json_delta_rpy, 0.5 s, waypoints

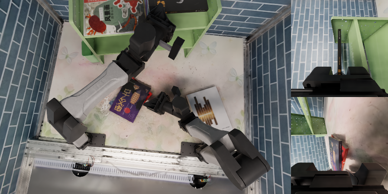R 203 -4 42, 35 83 -44, -18 -40 -90, 49. L 531 -13 334, 89 -45 -4, -4 2 -100, 10. Camera 144 1 756, 15 1 -99, 9 -100 0

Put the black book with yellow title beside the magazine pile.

{"right": {"position": {"x": -0.1, "y": -0.2, "z": -0.3}, "rotation": {"roll": -0.1, "pitch": 0.0, "yaw": 0.0}, "grip": 0.67}, "left": {"position": {"x": 3.0, "y": -20.1, "z": -12.6}, "rotation": {"roll": -2.8, "pitch": 8.0, "yaw": 0.4}, "grip": 0.00}}
